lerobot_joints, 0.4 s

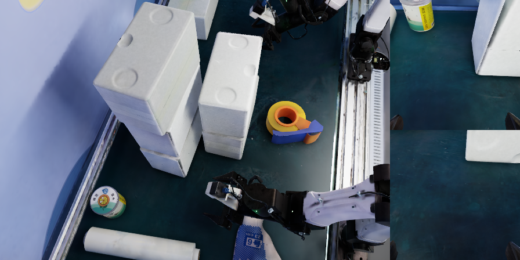R joints -3 87 25 27 -8 -3, 368 -300 64, 81 10 -58, 9 -99 -5, 96. L joints 3 88 23 40 6 0, 380 303 85, 89 -7 -45, -6 -100 4, 97. Camera 304 477 896, 19 -40 -90, -96 -25 -10
{"right_j1.pos": -2.9, "right_j2.pos": 87.1, "right_j3.pos": 25.1, "right_j4.pos": 27.4, "right_j5.pos": -8.4, "right_j6.pos": -3.0, "right_grip.pos": 100, "left_j1.pos": 3.1, "left_j2.pos": 88.2, "left_j3.pos": 22.5, "left_j4.pos": 39.5, "left_j5.pos": 6.3, "left_j6.pos": 0.2, "left_grip.pos": 100}

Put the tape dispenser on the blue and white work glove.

{"right_j1.pos": -2.9, "right_j2.pos": 87.1, "right_j3.pos": 25.1, "right_j4.pos": 27.4, "right_j5.pos": -8.4, "right_j6.pos": -3.0, "right_grip.pos": 100, "left_j1.pos": 1.5, "left_j2.pos": 75.7, "left_j3.pos": 19.3, "left_j4.pos": 25.9, "left_j5.pos": 6.2, "left_j6.pos": 3.9, "left_grip.pos": 95}
